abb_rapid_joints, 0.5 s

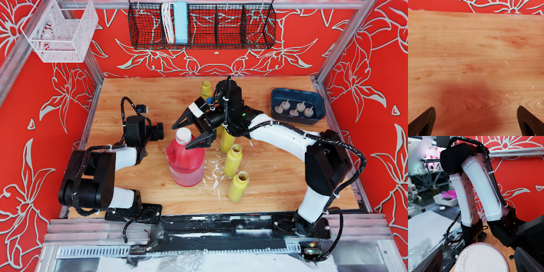R joints 48 104 79 13 -79 -12, 173 126 298, -59 80 -5, 80 59 -2, 76. L joints 0 78 20 25 -1 -5, 348 300 75, 84 0 -54, 5 -100 7, 95. Camera -165 44 871, 51 3 -86, 8 -100 1
T_ROB_R: MoveAbsJ [47.6,104.3,78.7,12.6,-79.0,-12.3], vmax, fine, tool0;
T_ROB_R: g_MoveTo 75.8;
T_ROB_L: MoveAbsJ [-0.1,78.0,20.2,24.8,-1.3,-5.2], vmax, fine, tool0;
T_ROB_L: g_MoveTo 94.6;

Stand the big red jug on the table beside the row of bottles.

T_ROB_R: MoveAbsJ [47.5,103.2,79.0,13.6,-78.0,-12.7], vmax, fine, tool0;
T_ROB_R: g_MoveTo 3.1;
